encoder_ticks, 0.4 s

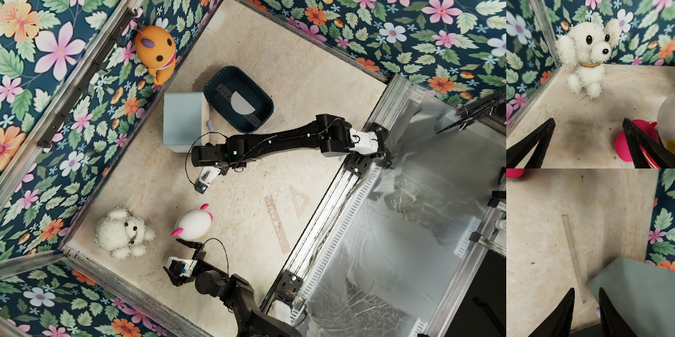R joints 38 132 113 -42 3 -56, 453 32 90, 41 26 -88, 91 0 42, 33. L joints 3 93 18 59 -4 0, 385 342 101, 95 13 -29, 12 -99 -3, 92. Camera 255 56 1088, 5 -9 -99, -86 -51 0
2481,3549,3331,1572,2080,1408,33,2083,3107,2250,2716,2006,2049,92

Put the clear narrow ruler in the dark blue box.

2481,3591,3330,1621,2030,1319,32,2083,3107,2250,2716,2006,2049,92
